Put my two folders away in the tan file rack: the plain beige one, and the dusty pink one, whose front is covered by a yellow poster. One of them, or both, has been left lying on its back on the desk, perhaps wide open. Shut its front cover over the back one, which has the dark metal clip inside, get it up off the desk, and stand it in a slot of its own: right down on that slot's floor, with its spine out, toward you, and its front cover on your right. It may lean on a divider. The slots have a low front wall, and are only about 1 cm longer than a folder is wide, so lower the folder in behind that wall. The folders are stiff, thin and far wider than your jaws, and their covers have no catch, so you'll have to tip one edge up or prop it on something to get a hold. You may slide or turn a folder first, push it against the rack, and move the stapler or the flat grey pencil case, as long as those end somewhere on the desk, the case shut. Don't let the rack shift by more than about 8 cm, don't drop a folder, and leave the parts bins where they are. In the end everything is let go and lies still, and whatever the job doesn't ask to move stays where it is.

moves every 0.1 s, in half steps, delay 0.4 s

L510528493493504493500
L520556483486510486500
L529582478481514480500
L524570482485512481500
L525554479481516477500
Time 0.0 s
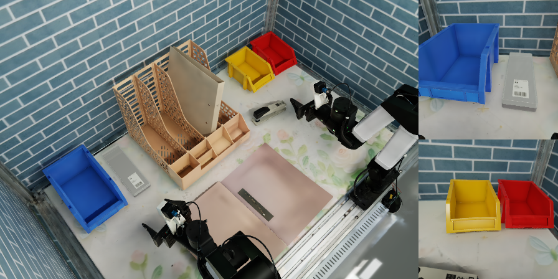C557 R581747457447511584584491553088 L459748347423516561563505578089

L525536476479522473500
L529532467474526467500
L539546463467532460500
L549562464463538453500
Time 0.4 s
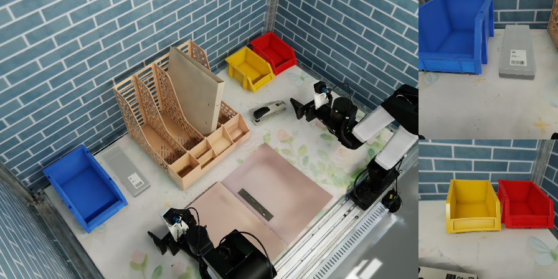C557 R581747457447511584584491553088 L463758344428528563567506574089

L555564464463540447500
L564554463469544444500
L572542465474544444500
L577524462483544444500
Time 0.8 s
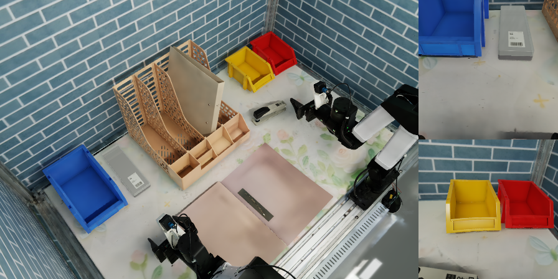C557 R581747457447511584584491553088 L464759338437541566573503568089

L581510464490546443500
L581492464503542442500
L583482465511540442500
L587474467521534441500
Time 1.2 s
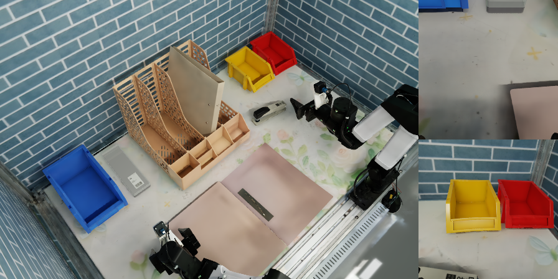C557 R581747457447511584584491553088 L468764331459563566581493558089

L590466469528530440500
L588456476538518444500
L582446482542510449500
L574446487548498457500
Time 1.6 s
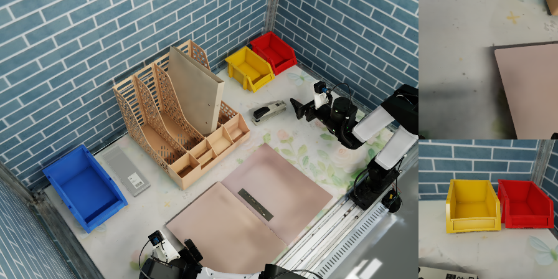C557 R581747457447511584584491553088 L474763323485572568584473547089

L560446493547490463500
L548466504540488473500
L542484515532492478500
L536496521524496482500
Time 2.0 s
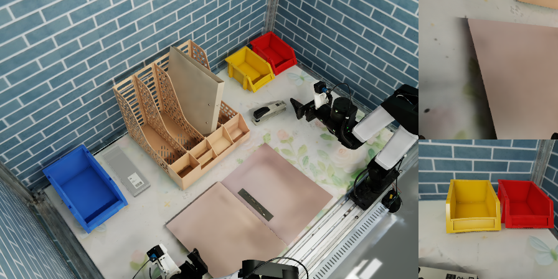C557 R581747457447511584584491553088 L482760316505563577576447539089

L526498519520496486500
L518498516517494489500
L514500514516494490500
L512502513514494489500
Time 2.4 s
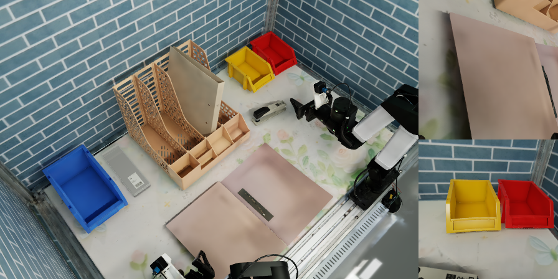C557 R581747457447511584584491553088 L487758314507551586566434534089

L512502513516494488500
L511496512514494489500
L507492510511494492500
L505486509510496493500
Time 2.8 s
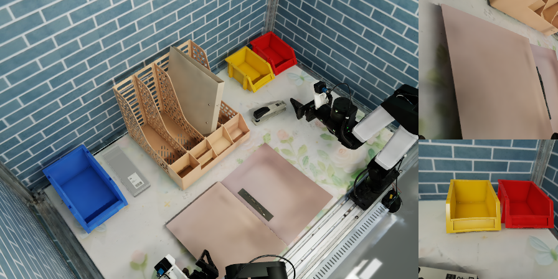C557 R581747457447511584584491553088 L490760316507548588564430533089

L505486509510496493500
L508486509510496493500
L508486509510496493500
L507488507509498492500
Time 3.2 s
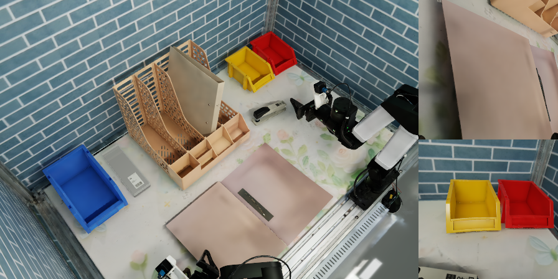C557 R581747457447511584584491553088 L490761316507546589562429532089

L504490504506498494500
L506492503
L504496502
hold
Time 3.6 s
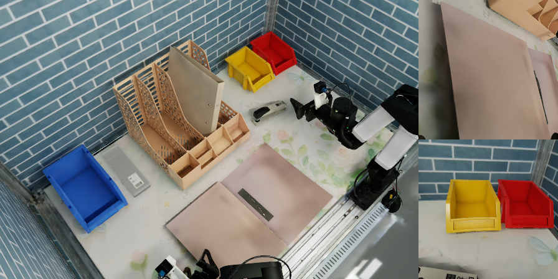C557 R581747457447511584584491553088 L490761317506544590561427531089

hold
hold
hold
R499520476499496490494 L494516503498500504500
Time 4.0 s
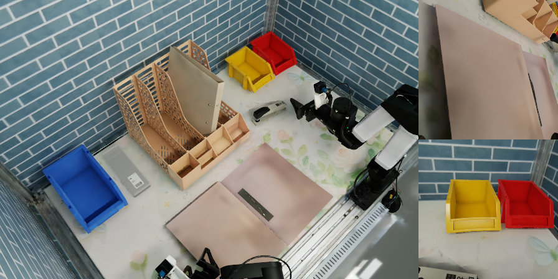C557 R581747457447511584584491553088 L491760317507542591559425530089

R497538453495494480494 L489530505497500508500
R497554433492492472500 L483544508495500513500
R501536452496496476500 L480536505498500513500
R505524451498496472493 L481534509498498510500
R504520441498496466493 L484530512498498507500
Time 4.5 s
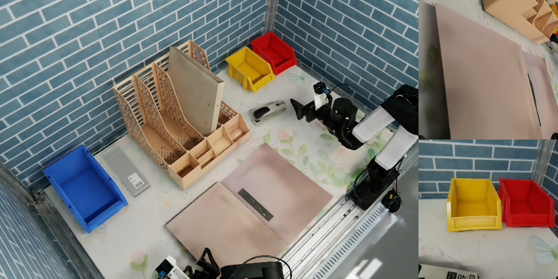C557 R581749455446513583583490555084 L491760317507542591559425530089

R503518436497494465500 L490526515
R509528431494494459494 L483520519500496506500
R517544428491496450494 L477514525501494504500
R518544435493496452500 L477508525503494506500
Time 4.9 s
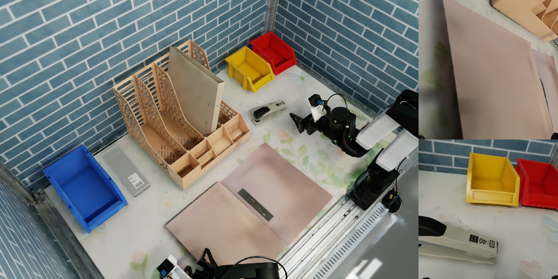C557 R579754445443522579578483561078 L491765319506543590561427531089

R523542434494496448493 L468500533504492510500
R523536434498496446493 L465500542501492513500
R517520440501496455500 L467498540500492511500
R521512441505496456494 L471498547500490508500
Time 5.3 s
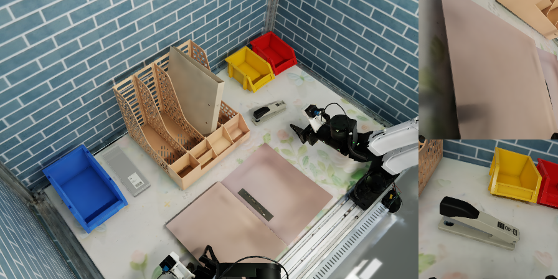C557 R576753432439530574569473568071 L492769322507543590560426531089

R525512440505498456494 L476498553498490507500
R522506442508496462500 L480498552500492508500
R525500443511498465495 L485506534494490503500
R530498441512498466495 L494514517490492496500
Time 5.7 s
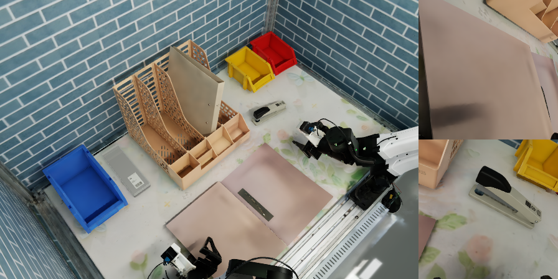C557 R577757419440543567555460574063 L492768328508541591560425528089

R527496441513496468500 L504520507487496493500
R528492443516498471494 L510504493490498493500
R531490443518498475494 L513488482492498494500
R528488440519496476500 L516474476493498493500
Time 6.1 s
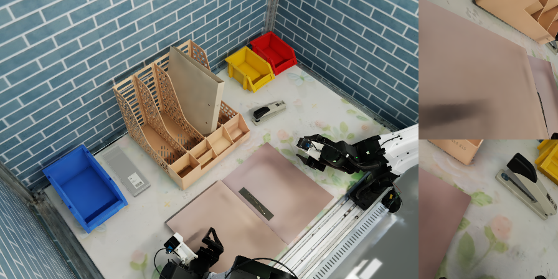C557 R577759406442553562538450578056 L495768335510540591559424527089

R525484440520496481500 L510450487500502506500
R521484441522494482500 L507430499507508516500
R520482440523492484500 L506416506511510523500
R516480468519498491500 L503438506508508517500
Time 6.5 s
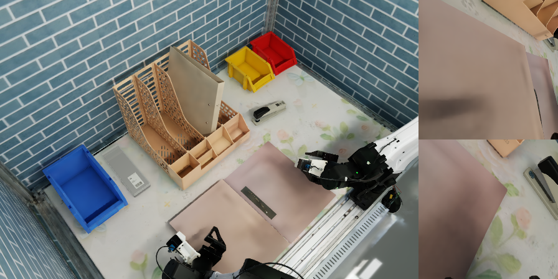C557 R578760391445559558521442579049 L498767335513542590556422529089

R513480468520496492493 L507436510507512519500
R511480459524490491493 L514430517507516521500
R504480438527482488500 L516412523511520529500
R501480432529480489500 L522406526512522533500
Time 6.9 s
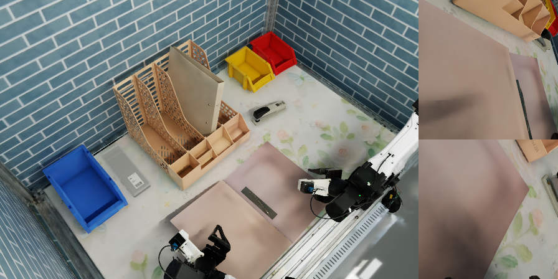C557 R580760377446562557506436576049 L499757334511540591561425526089

R501478438530480491500 L525408529509524530500
R503478442531478492500 L525414532505524528500
R501478446534476495500 L526422536502524526500
R498476449535476497500 L529428539501524524500
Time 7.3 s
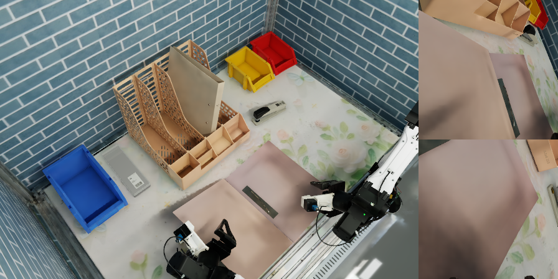C557 R580760364444562556494430571043 L504745336517537591569430516089

R495474452537474498500 L529432542500522523500
R494474453537474501500 L530438549497522517500
R493472455538472502500 L531444553494520514500
R491474453541470502500 L533446557494518511500
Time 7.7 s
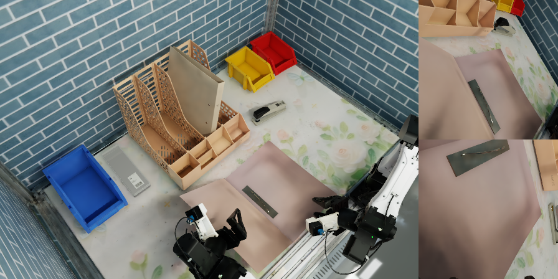C557 R581761354441560554483425564043 L512734340528537589576435502089

R491474473535478502500 L515460544497508511500
R489478471532478502500 L516462548497506508500
R487482466532474502500 L524466554494508506500
R484488452534470504500 L538456566496512504500
